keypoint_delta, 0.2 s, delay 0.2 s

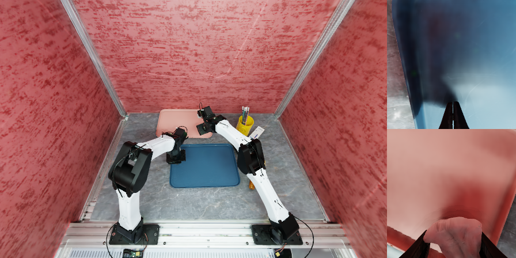R 69 758 619, -20 85 49, 90 -4 43, 52. L -82 780 392, 6 100 6, 100 -7 7, 0. Camera 797, 1 77 63, 100 -1 0

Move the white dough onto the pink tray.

R500517509509496506469501490 L499510496497500495497500495
